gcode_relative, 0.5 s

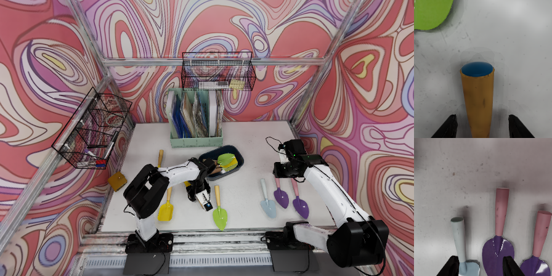R 261 -295 151, 35 -1 -93, 0 -100 1, 40. L 192 91 29, -15 -3 -99, -46 88 4, 48. Camera -127 55 880, 64 -1 -77, -2 -100 0

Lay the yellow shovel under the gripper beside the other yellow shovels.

T1 G91 G1 X0.0 Y0.0 Z0.0 A0.0 B0.0 C0.0 S39.8
T2 G91 G1 X0.4 Y0.8 Z-4.1 A0.1 B0.2 C-0.2 S48.0
